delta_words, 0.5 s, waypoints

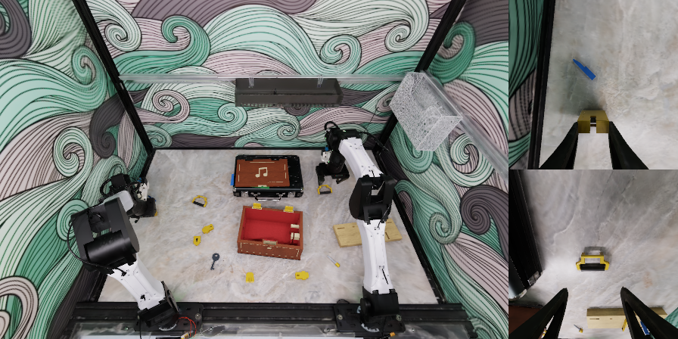R 306 798 617, 0 100 -1, 99 0 10, 73. L -420 828 501, -4 91 42, 100 1 9, 39. Camera 871, 0 76 65, 100 0 0

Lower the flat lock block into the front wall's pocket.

R right 0 open 1 L right 1 up 19 near 1 tipaway 0 close 39
